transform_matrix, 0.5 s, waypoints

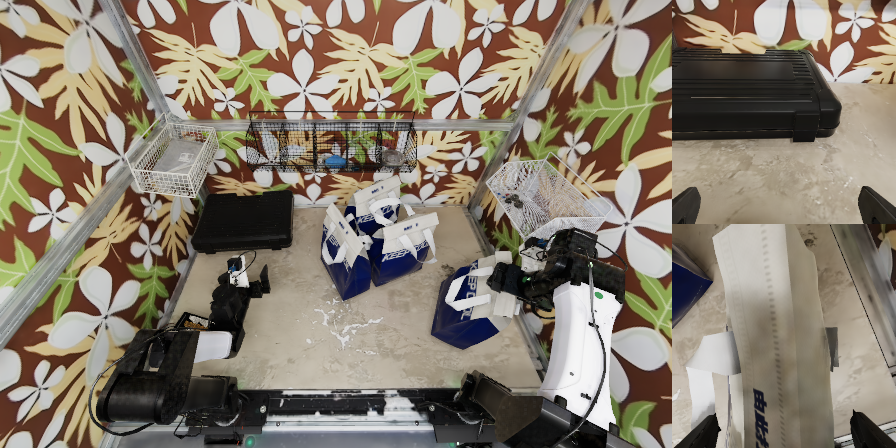R 215 -393 242, 41 -3 -91, -37 -92 -14, 79. L 349 294 125, 98 0 -20, 1 -100 3, 94. Camera -97 26 839, 66 0 -75, -1 -100 -1
right matrix: 0.831 -0.371 0.414 0.215 -0.396 -0.918 -0.028 -0.393 0.391 -0.140 -0.910 0.242; gripper: 0.079
left matrix: 0.201 0.006 0.980 0.349 0.032 -1.000 0.000 0.294 0.979 0.031 -0.201 0.125; gripper: 0.094

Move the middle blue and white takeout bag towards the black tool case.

right matrix: 0.775 -0.284 0.564 0.224 -0.234 -0.959 -0.162 -0.366 0.587 -0.006 -0.810 0.316; gripper: 0.080
